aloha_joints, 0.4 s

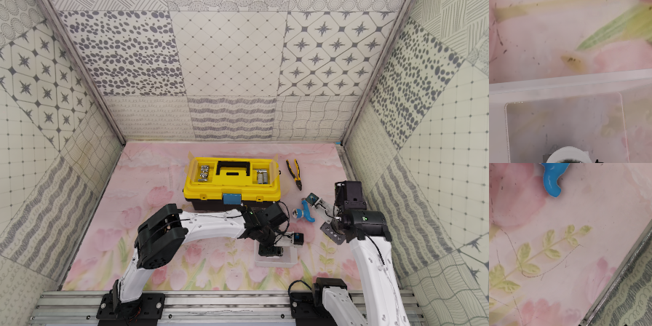R joints -2 50 58 -72 11 -50, 186 -344 196, 42 -20 -89, 60 -68 44, 54. L joints -67 123 91 -32 14 29, 161 -179 48, -7 -50 -87, -99 16 -1, 31. Camera -140 -52 873, 65 -1 -76, 0 -100 0
[-1.174, 2.147, 1.594, -0.560, 0.246, 0.514, 0.34, -0.041, 0.870, 1.010, -1.254, 0.190, -0.869, 0.58]

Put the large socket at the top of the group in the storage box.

[-1.170, 2.150, 1.580, -0.522, 0.274, 0.515, 0.00, -0.041, 0.870, 1.010, -1.254, 0.190, -0.869, 0.58]
